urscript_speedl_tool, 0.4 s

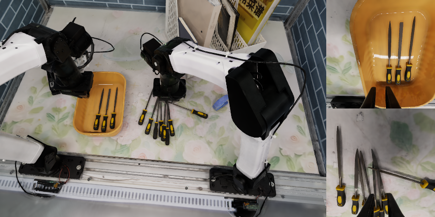R 22 651 344, 0 100 -2, 100 0 -4, 20. L -258 595 335, 1 100 0, 100 0 -5, 17. Camera 710, 0 90 43, 100 0 0

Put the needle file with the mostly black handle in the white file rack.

speedl(in_tool([0.016, -0.018, 0.027, -0.01, 0.02, -0.06]), a=5) # right
rq_move(200) # right
speedl(in_tool([-0.001, -0.002, -0.001, 0.01, 0.00, 0.00]), a=5) # left
rq_move(208) # left
